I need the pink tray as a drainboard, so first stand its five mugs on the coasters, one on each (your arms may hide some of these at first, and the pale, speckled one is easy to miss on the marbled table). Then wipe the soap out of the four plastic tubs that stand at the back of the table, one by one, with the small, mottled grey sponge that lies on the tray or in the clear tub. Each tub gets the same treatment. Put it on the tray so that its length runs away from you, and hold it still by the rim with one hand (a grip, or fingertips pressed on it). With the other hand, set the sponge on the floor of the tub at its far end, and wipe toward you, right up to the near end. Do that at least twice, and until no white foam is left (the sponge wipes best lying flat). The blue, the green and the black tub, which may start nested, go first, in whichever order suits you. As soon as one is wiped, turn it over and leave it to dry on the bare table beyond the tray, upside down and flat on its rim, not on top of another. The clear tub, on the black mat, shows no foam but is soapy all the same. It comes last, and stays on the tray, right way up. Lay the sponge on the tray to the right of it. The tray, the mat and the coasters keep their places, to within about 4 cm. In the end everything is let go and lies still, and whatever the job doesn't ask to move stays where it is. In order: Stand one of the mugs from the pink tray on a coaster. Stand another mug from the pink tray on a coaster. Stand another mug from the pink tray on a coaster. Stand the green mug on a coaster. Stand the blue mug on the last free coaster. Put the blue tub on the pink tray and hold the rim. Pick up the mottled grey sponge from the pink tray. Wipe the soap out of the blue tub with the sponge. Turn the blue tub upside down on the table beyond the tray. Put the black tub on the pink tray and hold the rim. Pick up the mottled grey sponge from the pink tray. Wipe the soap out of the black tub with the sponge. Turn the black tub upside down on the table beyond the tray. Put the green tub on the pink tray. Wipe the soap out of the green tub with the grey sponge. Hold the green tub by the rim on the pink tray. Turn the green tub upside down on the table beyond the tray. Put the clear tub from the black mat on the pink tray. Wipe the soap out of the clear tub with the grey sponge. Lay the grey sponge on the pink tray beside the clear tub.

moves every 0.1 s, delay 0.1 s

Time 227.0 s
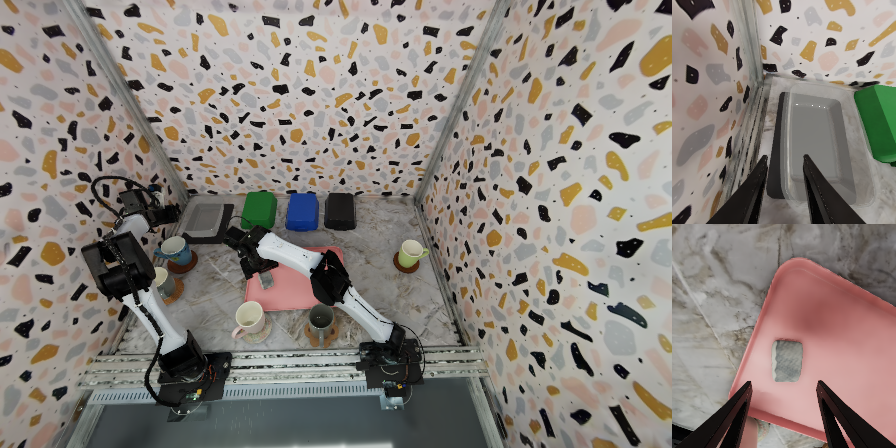C550 R444707362490598516587501549068 L347692418497564577598486515035

R500502502 L512524497494502489500
R499501503 L511523497494502492500
R499502502 L509523496494502493500
R499501502 L509523496494502494500
R499499501 L508521497494502495500
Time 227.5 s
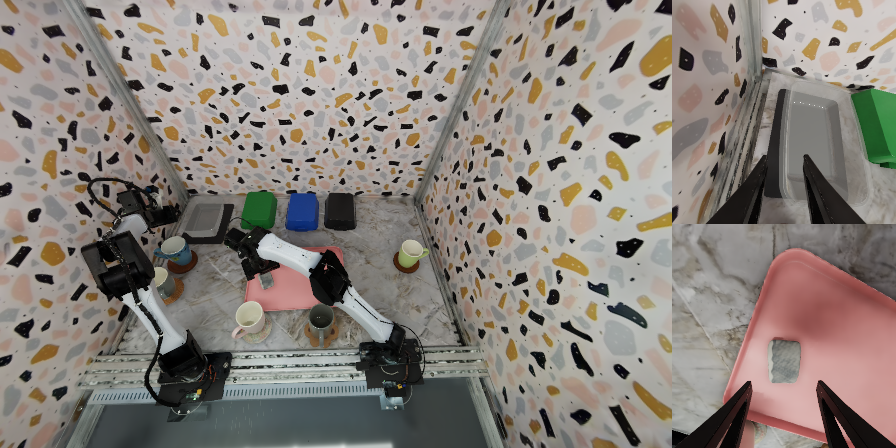C550 R445709362492598516587499549068 L347693417501565576596479517035

R498497501 L505516498496502496500
R498497501 L503508499498501498500
R498497501
R499498500 L500495502
L500495502
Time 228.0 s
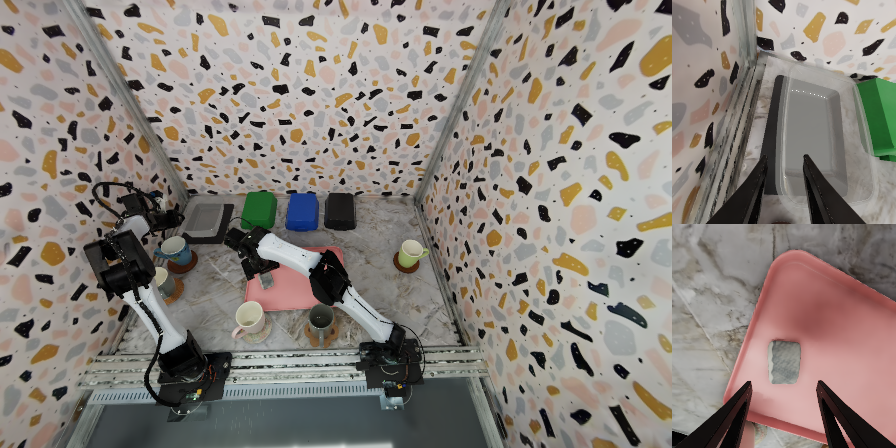C550 R445708362491598516587500548068 L349699416505569573595475517035

L500496501
L500497501
L499497501
L499497500
L499497500
L499497500
L499497500
L499497500
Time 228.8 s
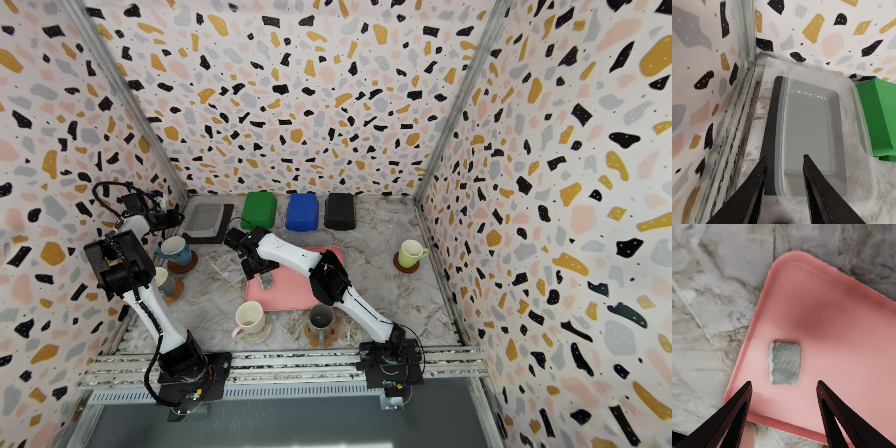C550 R444709362491598516587500548068 L349699417505568573595475517035

R500498500 L499497500
R500497500 L499497500
R499497500 L499497500
R499497500 L499498500
R499497500 L499498500
R498504503 L499502501
R497510505501501500500 L498506501500501500500
R495521509 L498514502
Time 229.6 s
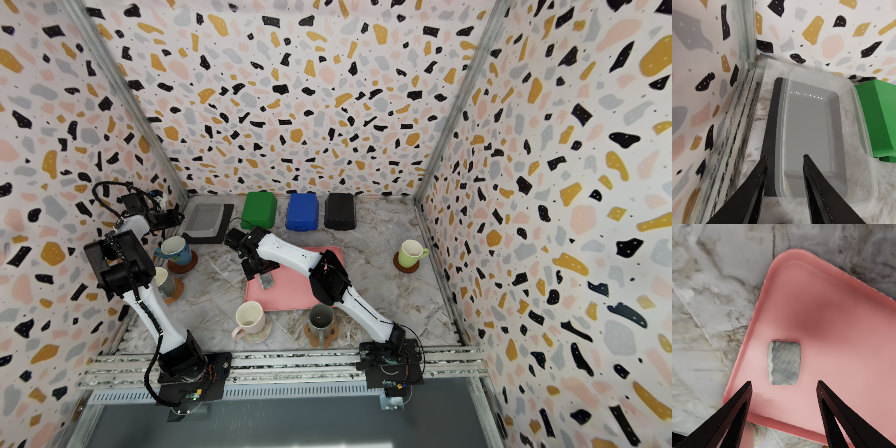C550 R444709363491598516587500548068 L349698417505568573596476516035

R493532512501502500500 L499522502500502500500
R495537510 L500528502
R499541506499502497500 L502535500498502499500
R500535502499501497500 L503538498496502498500
R499527502 L504537497496502498500
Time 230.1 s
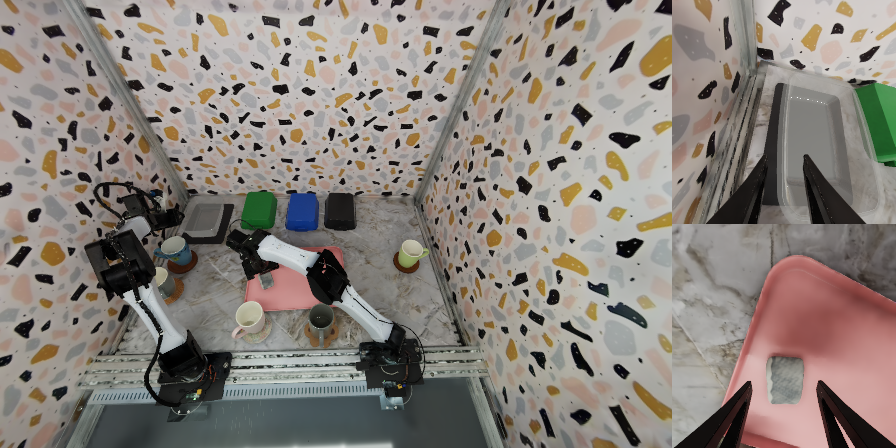C550 R443715365490598517588501547068 L348699418504565576596477515035

R499520502 L504531497496502498500
R500517501 L504526497496501498500
R501516500 L503524497496501498500
R502515500499501497500 L503524497496501498500
R502515500499501497500 L504524497496501498500
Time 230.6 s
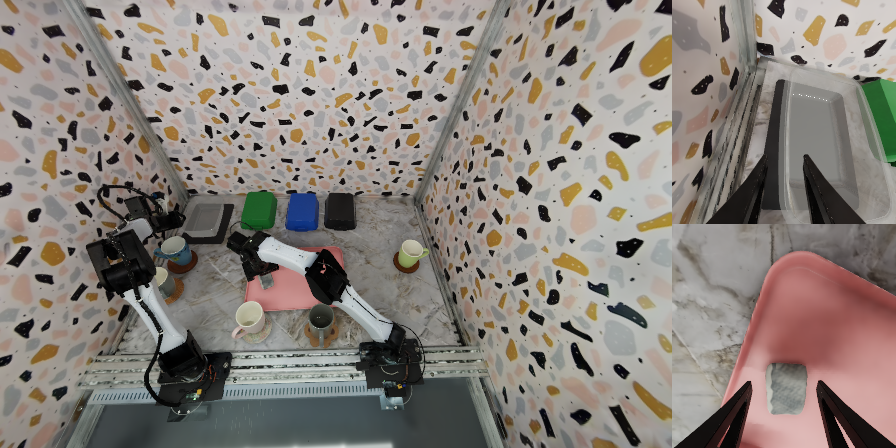C550 R442717366489598518588501547068 L348702419504565576596477515035

R502515500499501497500 L504525497496501497500
R502513500 L504523496496501497500
R501508500 L503516497497501498500
L502505499
R499498501 L501498500
